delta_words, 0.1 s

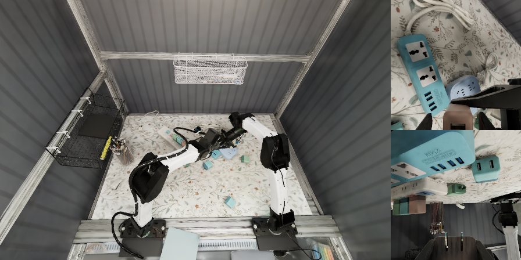R 129 767 509, -76 60 -25, 28 -5 -96, 39. L 102 744 506, 30 69 66, 77 -58 26, 47. Camera 887, 1 78 63, 100 -1 0

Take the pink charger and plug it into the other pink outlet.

R right 0 close 39 L up 1 away 1 tipaway 0 open 1
